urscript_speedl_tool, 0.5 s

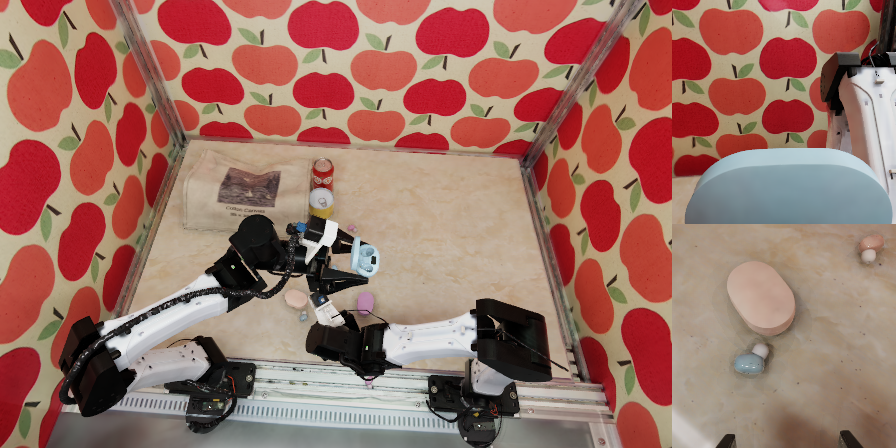R -9 919 305, -38 72 58, 84 0 55, 49. L 60 614 312, 99 -9 -14, -14 -2 -99, 58. Camera 974, 2 84 54, 100 -2 0

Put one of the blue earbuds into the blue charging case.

speedl(in_tool([-0.018, -0.018, 0.033, -0.03, -0.01, -0.01]), a=5) # right
rq_move(118) # right
speedl(in_tool([-0.002, -0.003, -0.002, 0.01, 0.01, 0.00]), a=5) # left
rq_move(131) # left
